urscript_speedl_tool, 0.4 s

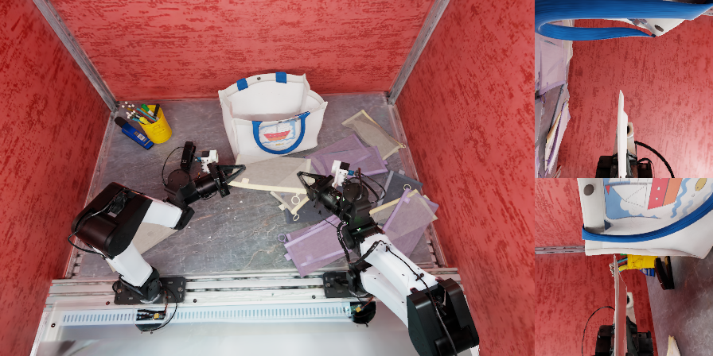R 93 734 394, -69 13 71, 10 99 -8, 2. L -82 756 429, 88 -1 48, -7 -99 11, 2. Camera 934, -1 88 47, 100 1 0

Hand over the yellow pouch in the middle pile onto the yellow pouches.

speedl(in_tool([0.001, -0.002, 0.001, 0.00, -0.01, -0.01]), a=5) # right
rq_move(255) # right
speedl(in_tool([0.002, 0.000, -0.001, 0.00, 0.00, 0.01]), a=5) # left
rq_move(255) # left
